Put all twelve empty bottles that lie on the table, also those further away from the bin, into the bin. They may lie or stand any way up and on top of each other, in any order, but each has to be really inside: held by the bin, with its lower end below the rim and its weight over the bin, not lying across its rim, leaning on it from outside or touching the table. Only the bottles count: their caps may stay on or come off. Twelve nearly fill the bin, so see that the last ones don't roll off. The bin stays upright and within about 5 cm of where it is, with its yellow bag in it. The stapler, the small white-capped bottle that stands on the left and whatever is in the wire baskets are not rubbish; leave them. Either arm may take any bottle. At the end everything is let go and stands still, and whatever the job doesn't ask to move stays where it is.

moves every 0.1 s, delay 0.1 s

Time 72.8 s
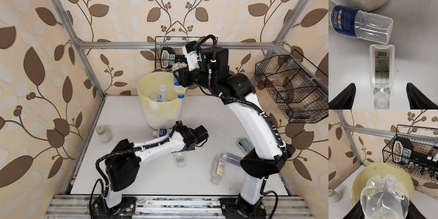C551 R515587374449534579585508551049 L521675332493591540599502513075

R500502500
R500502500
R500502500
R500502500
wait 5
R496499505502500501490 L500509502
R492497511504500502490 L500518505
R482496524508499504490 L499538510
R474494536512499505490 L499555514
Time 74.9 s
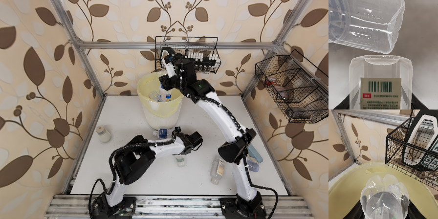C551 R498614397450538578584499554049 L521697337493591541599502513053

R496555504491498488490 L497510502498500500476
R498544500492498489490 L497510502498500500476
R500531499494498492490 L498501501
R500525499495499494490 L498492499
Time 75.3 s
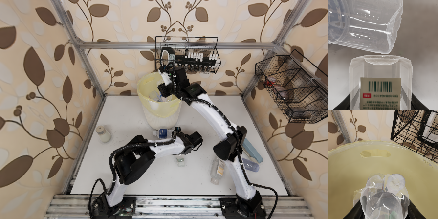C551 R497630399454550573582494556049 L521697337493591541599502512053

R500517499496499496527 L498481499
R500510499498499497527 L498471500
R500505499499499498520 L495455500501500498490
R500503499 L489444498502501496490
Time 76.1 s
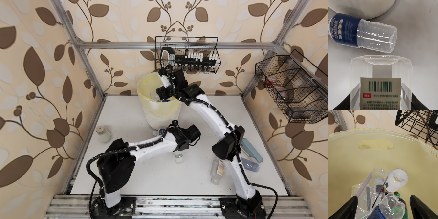C551 R497634399455554571582492557075 L516676336499589546599495511053

R522438478503506514500 L463438501513503498490
R534427466500508517500 L465437504514502499490
R550438452494512515500 L467435509513501500490
R559454446489514514500 L468433511513501501490
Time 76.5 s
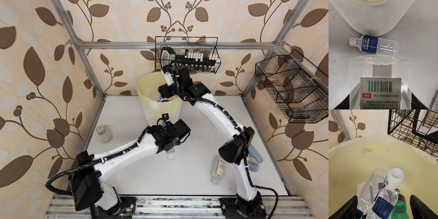C551 R502624392454551573584499554075 L505657335504582556599489508053

R564487443483515510500 L471429515513501501490
R565512444479516507500 L472427516514500501490
R563531446476518505500 L472428518513500502490
R559538445476518504500 L472430519513499503490
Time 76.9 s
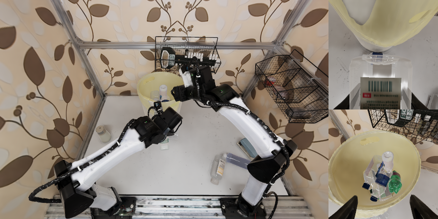C551 R520618374459558570590513542075 L498638341505575566599487508053

R558542445476519503500 L472434523512498504490
R558543444477520503500 L473438527512497504490
R557545445477521502500 L476445532511497505490
R555548445477521501500 L478450535510497506490
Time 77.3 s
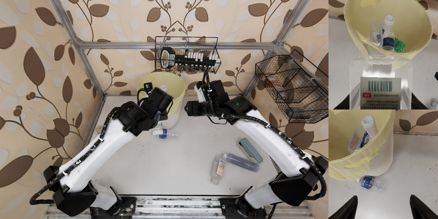C551 R536632357470574560595522522075 L491616349502565576598485510053

R554551445477522499500 L479452536510497506490
R553554444476523498500 L479451537511496505490
R552554443476524497500 L480455534512497504490
R552554442476525496500 L482458532512497504490
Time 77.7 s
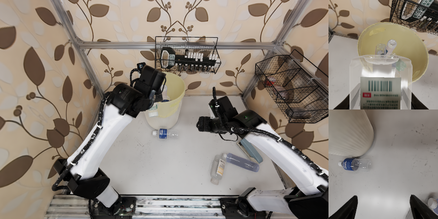C551 R551648340482587546598522498075 L485602362496557582598487514053

R551554441476525494500 L485466526510498504490
R550554441477525493500 L488468523510498503490
R545547446479523492500 L491477516508499503490
R540541451482522492500 L492481511506500502490
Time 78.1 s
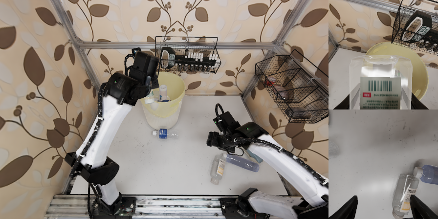C551 R565665324495596527595512473075 L481592371492549587598488516053

R531529462486518493500 L495485507505500501490
R526522469489514494500 L497487504504500500490
R519512479493510496500 L498491502503501500490
R514506484496507497500 L498492501
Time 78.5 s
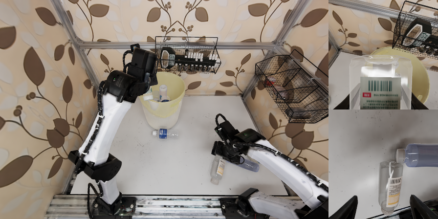C551 R572674315503599514591503458075 L479590373491547588598489516053

R511503487497505498500 L498492501503500500490
R510502488497504498500 L499492501503500500490
R510503488497504497500 L499492501503500499490
R510503488497503497500 L499492501503500499490
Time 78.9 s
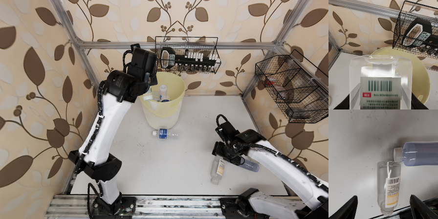C551 R573675314504599513590503456075 L479590373491547588598490516053

R508503490497503498500 L499493501503500499490
R506501493 L499494500
R503501497 L499495499
R501501498 L499497498
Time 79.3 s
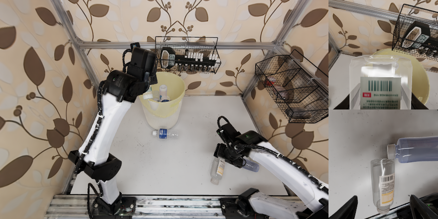C551 R575675312506599511588500453075 L479589374491545589598489516053

L498498498
L498499498
L499499498
L499499498
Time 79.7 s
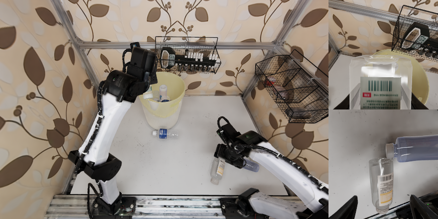C551 R575676311506599510588499453075 L479589374491544589598489516053

L499499498
hold
hold
hold
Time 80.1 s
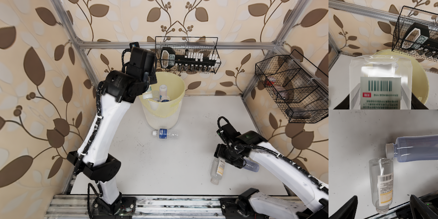C551 R575676311506599510588499453075 L479588373491544589598489516053

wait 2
R499509502 L503503507500498499490
R499518502 L504505514502497499490
R499537504 L510513531503493498490
R498549509 L516524547504490497490
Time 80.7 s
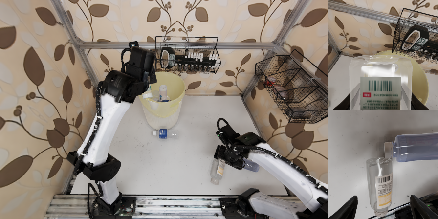C551 R576679310507599509588498453075 L479587374490542590598488517053

R497552512 L521540560503487497490
R496547516504499502500 L523551563502486498490
R495531517505499502500 L518558550497489502490
R494519516505498502500 L513562537493492505490
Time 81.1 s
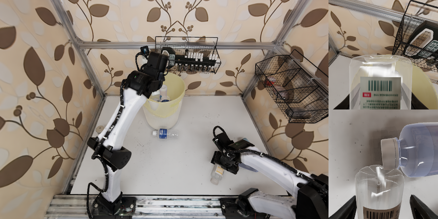C551 R577695309508599506587496452075 L485601391480542588596490527053

R494509515505498502460 L506566522486496509490
R496506510503498501460 L501572515481499512490
R498505506502498501474 L495579513477502514490
R499506505501498500476 L490583513475504515490
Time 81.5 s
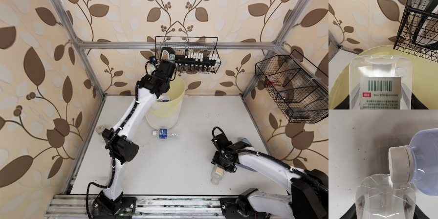C551 R576698312507599509588498452055 L487619398473550582595501531053

R499505505501499500476 L488576511477506513490
R499505505501499500476 L489568510479507510490
R498497505 L495552506484506506490
R498489505 L500538505488505503490
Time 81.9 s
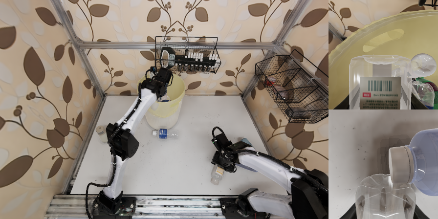C551 R576698312507599509588499452055 L481637401468562572595518527053

R498478505 L504529503492504502522
R498467505 L504526502493504502522
R496453508503498501490 L504523502494503501518
R496445507503498502490 L504517501495502500500
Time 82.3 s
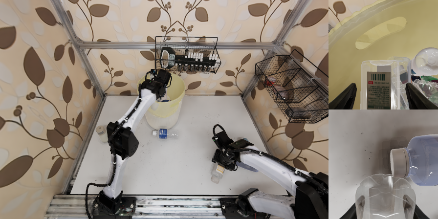C551 R575692313506599511588500452054 L481642401468565569595522523073

R493438509503497503490 L507505501499500499500
R490435511504496504490 L509497500501499498500
R485437515505494505490 L512480500504502492500
R480439518507493507490 L512468499506504486500
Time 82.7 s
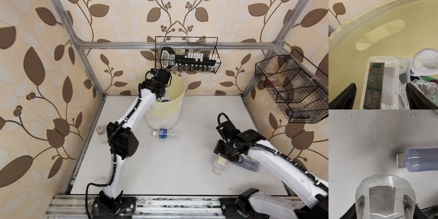C551 R573675318503598518588506452054 L481641402469564570595521523073

R475443522508492508490 L509460498504513479500
R471446525509491509490 L504447498504522472500
R468448530510490510490 L496427490508528472500
R466448532511490510490 L494416481512531475500
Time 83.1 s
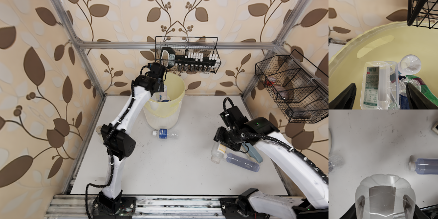C551 R566653328493595531589520458054 L481629402488565575599502514073

R463448536513489511490 L501431461511532488500
R461449537514489511490 L507452449509533499500
R460449539515489512490 L510485437504530512500
R458448542517489512490 L505504434502527520500
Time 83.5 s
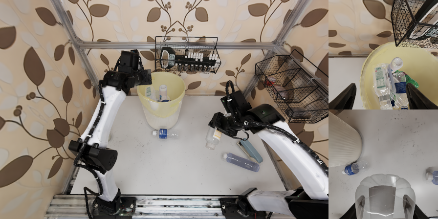C551 R558638338482589543589533468054 L474607389514556582599490490073

R456446544518489513490 L503524434499524526500
R454445545520488513490 L503533437497523529500
R452445546521488513490 L505546443494523531500
R451445546521488514490 L503556448491522533500
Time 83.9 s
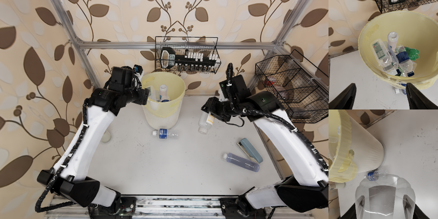C551 R549625349472580553587544478054 L473612368518561577595510470073

R450444547522489514490 L503568454486522533500
R449444547523489514490 L504573458483523533500
R447445547524489515490 L507577462480525531500
R445445546524489515490 L509578464478526530500
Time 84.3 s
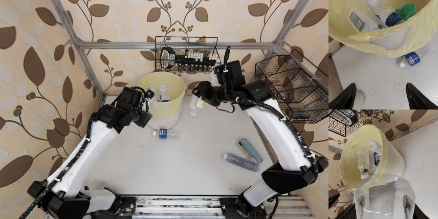C551 R537611363460566563582556493054 L474631352513574566579533448073

R446448544524490515490 L513578468476527528500
R447450541524491515490 L518580472474528526500
R453457534522492514490 L526582479472529525505
R458460529520492513490 L532580482471530523505
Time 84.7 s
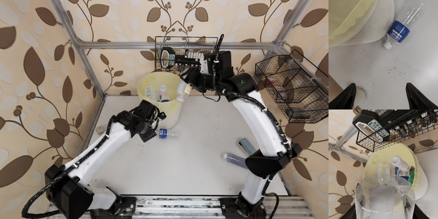C551 R522599377448547572574566511054 L479657342504590544547537420075

R466465522517493511490 L543565494476529520500
R472469517515494510490 L553548504480528516500
R479476509512495508490 L561521518489524512500
R484480505509496506490 L562506523494520510500
